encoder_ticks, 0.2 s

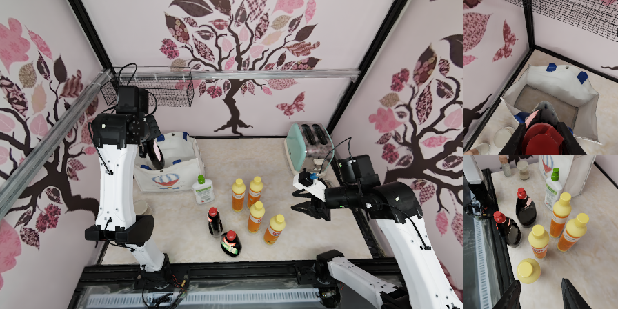R joints 14 57 82 -83 -39 -45, 149 -158 323, 25 72 -65, 94 -34 -1, 44. L joints -3 100 142 -89 -21 -22, 368 334 421, 67 32 -67, 44 -90 1, 29. Camera -107 49 856, 64 -2 -76, -3 -100 0
2203,2691,2976,1105,1601,1540,44,2012,3183,3667,1041,1807,1794,29

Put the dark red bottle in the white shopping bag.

2203,2691,2976,1105,1601,1540,45,2022,3182,3674,1108,1762,1770,0
